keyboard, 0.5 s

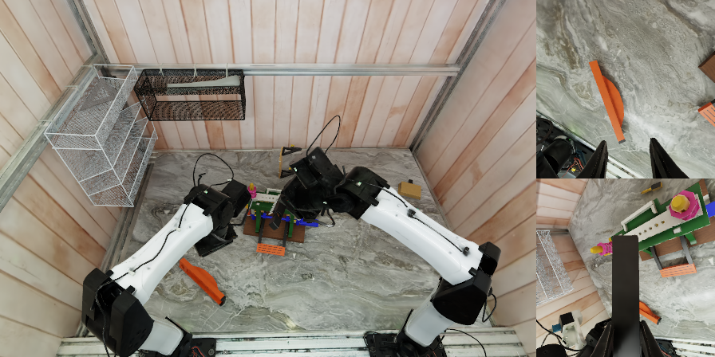R 46 604 415, -46 78 43, 65 62 -44, 23. L -152 715 347, -23 96 13, 83 13 55, 38. Camera 887, 0 78 63, 100 0 0

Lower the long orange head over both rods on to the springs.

R> x23 L> a21 f67 s7 k10 q13 j2
